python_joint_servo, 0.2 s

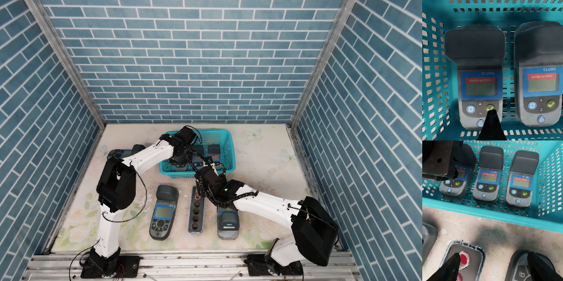R joints 51 83 53 -21 25 28, 289 -61 130, 68 17 -71, 25 -97 0, 76. L joints -33 124 102 -50 -10 -33, 428 63 74, 35 -2 -94, 2 -100 3, 1. Camera -131 -52 890, 64 -2 -76, -2 -100 1
right.servo_j([0.890, 1.448, 0.922, -0.371, 0.438, 0.480])
right.gripper.move(0.076)
left.servo_j([-0.572, 2.159, 1.781, -0.880, -0.177, -0.572])
left.gripper.move(0.001)

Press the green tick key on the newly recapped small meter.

left.servo_j([-0.569, 2.154, 1.775, -0.889, -0.163, -0.574])
left.gripper.move(0.000)
